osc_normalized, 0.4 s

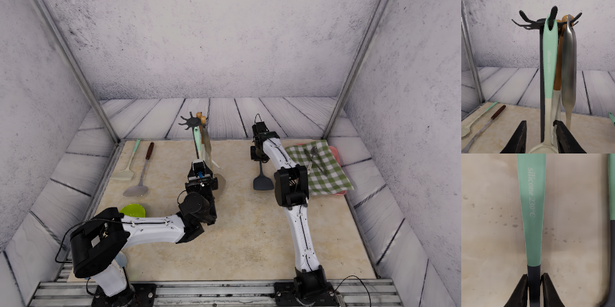R 582 -206 44, 40 -5 -91, -1 -100 6, 11. L 336 53 292, 97 21 14, 22 -98 0, 29. Camera -148 -54 891, 67 0 -74, -1 -100 0

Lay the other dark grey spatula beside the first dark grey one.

[0.008, 0.001, -0.035, -0.001, 0.009, 0.000, 0.87, 0.003, -0.065, 0.006, 0.001, -0.026, 0.014, 0.38]
